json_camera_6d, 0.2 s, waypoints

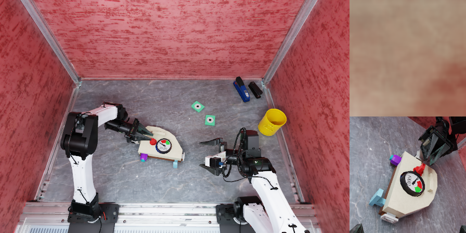R 109 149 772, -90 -1 43, 0 -100 -4, 80. L -114 90 894, 94 33 0, 28 -81 52, 21. Camera 924, -1 -52 -85
{"right": {"position": [0.109, 0.149, 0.772], "rotation": [-0.428, 0.036, -0.903, -0.004, -0.999, -0.038], "gripper": 0.080}, "left": {"position": [-0.114, 0.090, 0.894], "rotation": [-0.175, 0.488, 0.855, 0.280, -0.808, 0.518], "gripper": 0.021}}

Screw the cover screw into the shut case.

{"right": {"position": [0.109, 0.148, 0.772], "rotation": [-0.428, 0.036, -0.903, -0.004, -0.999, -0.038], "gripper": 0.080}, "left": {"position": [-0.121, 0.089, 0.894], "rotation": [-0.174, 0.488, 0.855, 0.278, -0.809, 0.518], "gripper": 0.021}}
